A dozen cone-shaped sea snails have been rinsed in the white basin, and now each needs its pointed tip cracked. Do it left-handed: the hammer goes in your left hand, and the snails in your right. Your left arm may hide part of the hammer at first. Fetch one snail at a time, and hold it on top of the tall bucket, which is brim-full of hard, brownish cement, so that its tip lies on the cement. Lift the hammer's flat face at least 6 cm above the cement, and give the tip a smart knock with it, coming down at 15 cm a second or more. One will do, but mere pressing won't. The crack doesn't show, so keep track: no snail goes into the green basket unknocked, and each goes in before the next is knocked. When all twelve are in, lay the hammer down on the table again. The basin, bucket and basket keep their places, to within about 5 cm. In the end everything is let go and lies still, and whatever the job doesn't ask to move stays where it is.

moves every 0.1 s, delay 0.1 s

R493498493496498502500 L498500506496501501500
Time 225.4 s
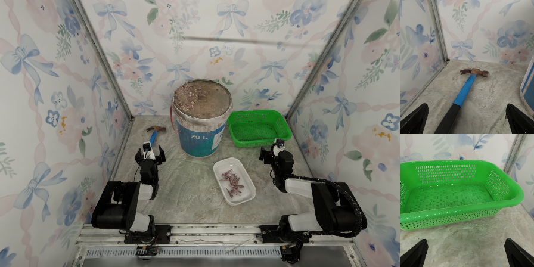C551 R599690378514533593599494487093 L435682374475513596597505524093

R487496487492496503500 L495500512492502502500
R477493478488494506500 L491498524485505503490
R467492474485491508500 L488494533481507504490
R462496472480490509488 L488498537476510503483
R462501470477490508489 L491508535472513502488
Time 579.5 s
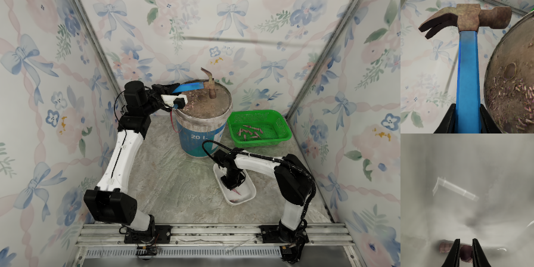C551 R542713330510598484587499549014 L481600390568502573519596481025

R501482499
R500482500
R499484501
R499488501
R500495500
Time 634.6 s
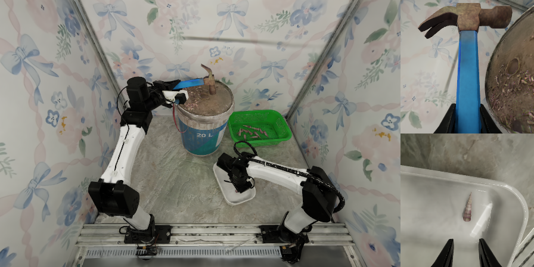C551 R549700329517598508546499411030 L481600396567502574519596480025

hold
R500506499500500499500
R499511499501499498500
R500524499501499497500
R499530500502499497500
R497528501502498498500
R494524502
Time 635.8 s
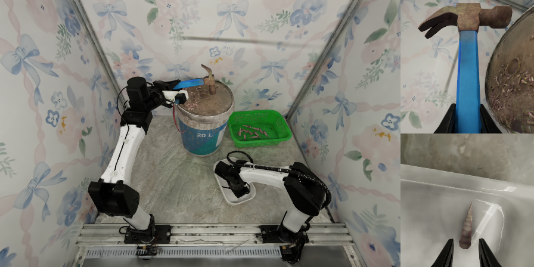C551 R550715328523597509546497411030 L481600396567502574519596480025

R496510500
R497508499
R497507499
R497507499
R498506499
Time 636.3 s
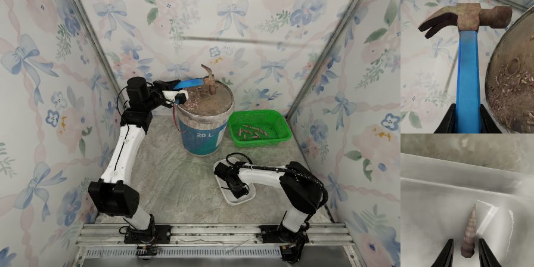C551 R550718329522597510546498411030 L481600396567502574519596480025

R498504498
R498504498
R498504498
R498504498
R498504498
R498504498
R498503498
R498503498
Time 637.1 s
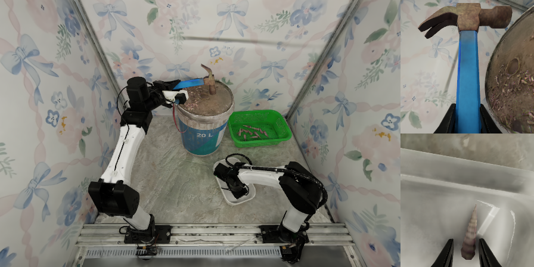C551 R550718329523597511547499412030 L481600396567502574519596480025

R498503498
R498503498
R498503498
R499503498
R499503498498500501470
R499503498498500501470
R501503495497500500487
R501503495497500500487
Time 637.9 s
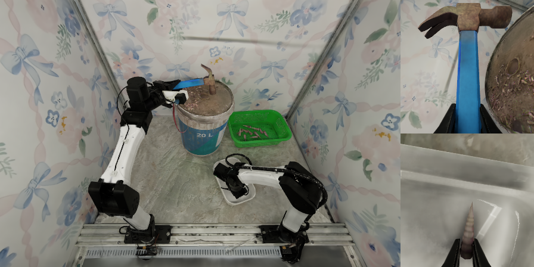C551 R549718330522597512547501412014 L481600396567502574519596480025

R501503495497500500487
R500492495
R500481495497500501490
R500471495497500501490
R500460496
R499462499
R500468500
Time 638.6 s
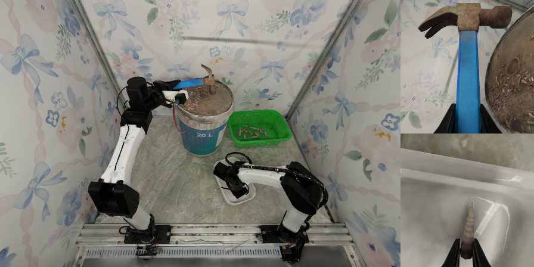C551 R549715329522597509547498412014 L481600396567502574519596480025

R503478499
R503482499
R501482500
R500483501
R499484502
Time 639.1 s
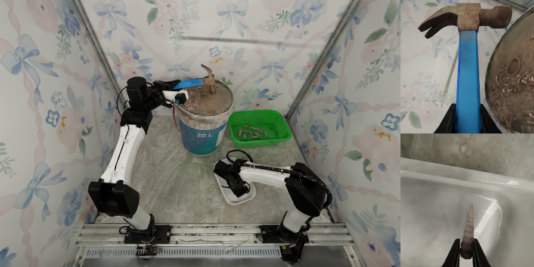C551 R549711328522597509547497412014 L481600396567502574519596480025

R500489502
R501495501
hold
hold
hold
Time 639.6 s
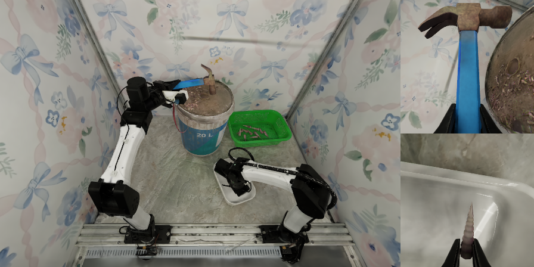C551 R549708328521597509547498412014 L481600396567502574519596480025

hold
R496490501500497500490
R492479501500495500490
R489473502500488501490
R489473500500481502490
R491476497499474501490
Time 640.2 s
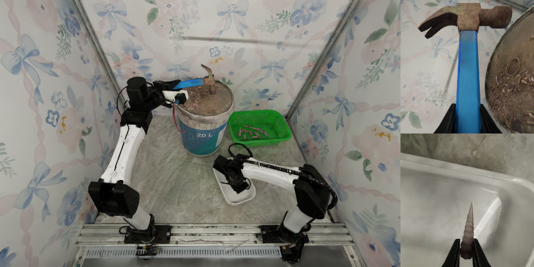C551 R546701330518598512553501416014 L481600396567502574519596480025

R490476498499471501490
R488476500500470501490
R487475501500469501490
R488474502501469501490
R488474502501469501490
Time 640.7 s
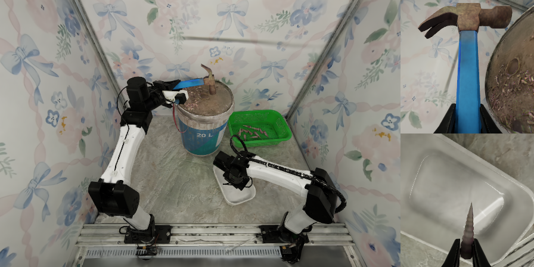C551 R542691331511598517579502438014 L481600396567502574519596480025

R489473504502469501490
R489472504503468501490
R489472506504468501490
R489471507504468501490
R490470509505469500490
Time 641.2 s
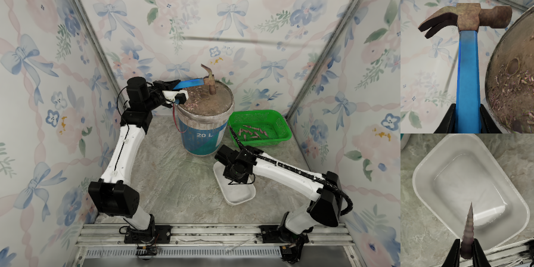C551 R539681333502597523596505471014 L481600396567502574519596480025

R491470510506469500490
R492470511507470500490
R494469512508470500490
R493468514509470499490
R493468515510470499490
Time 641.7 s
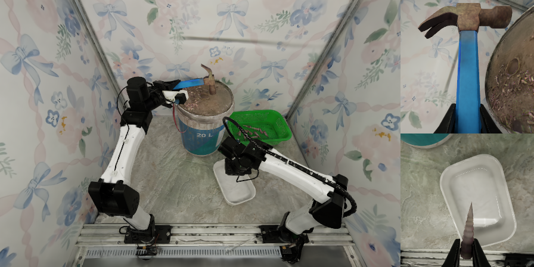C551 R537670336495596528600504504014 L481600396567502574519596480025

R492468516510470498490
R493469517511470498490
R493468518512471498490
R493470518512471497490
R493469519513471496490
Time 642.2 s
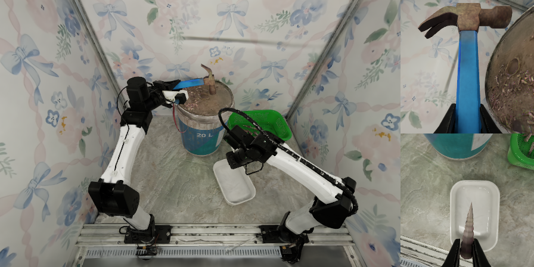C551 R537657342487592537591497540014 L481600396567502574519596480025

R492469520514472496490
R491471521514472495490
R491473522514472494490
R490474524515473493490
R490476526515473492490
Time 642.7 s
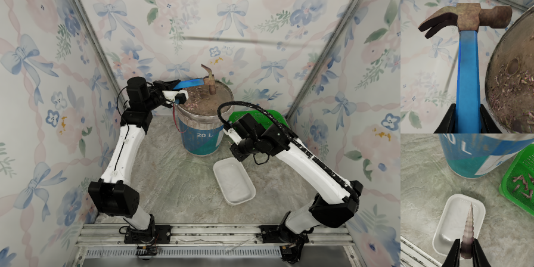C551 R537644348479586546574483566014 L481600396567502574519596480025

R489478527515474491490
R489477528516474491490
R489477528517475491490
R488477528517475491490
R487476531518476490490
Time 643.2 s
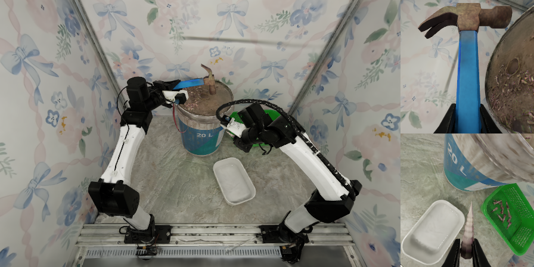C551 R538636356476581554548462579014 L481600396567502574519596480025

R486475533519477490490
R485476534520477490490
R486476535520477490490
R485475537521478489490
R484474538521478489490
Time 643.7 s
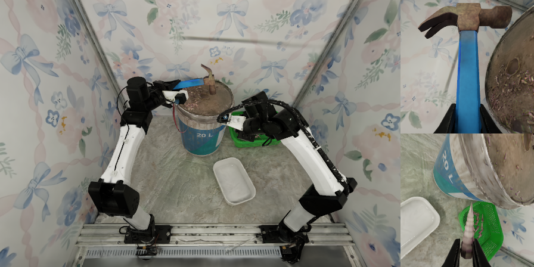C551 R538628364474575561522443579014 L481600396567502574519596480025

R483476538521479489490
R484478538521480488490
R484479538522480488490
R483479539522480487490
R483480541523481487490
